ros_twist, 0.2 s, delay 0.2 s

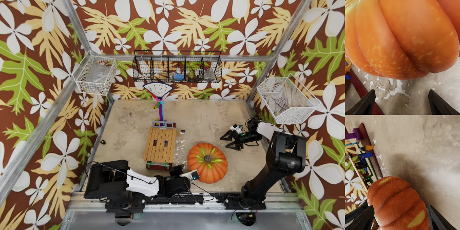R 296 -252 98, 8 76 -65, -27 -61 -75, 74. L 136 -3 56, 63 -48 -61, -78 -39 -50, 74. Camera -118 66 881, 63 0 -78, 0 -100 0

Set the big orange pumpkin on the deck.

right_twist: {linear: {x: -0.051, y: -0.023, z: -0.030}, angular: {x: 0.09, y: 0.48, z: -0.45}}
right_gripper: {position: 0.075}
left_twist: {linear: {x: 0.000, y: 0.000, z: 0.000}, angular: {x: 0.00, y: 0.00, z: 0.00}}
left_gripper: {position: 0.075}
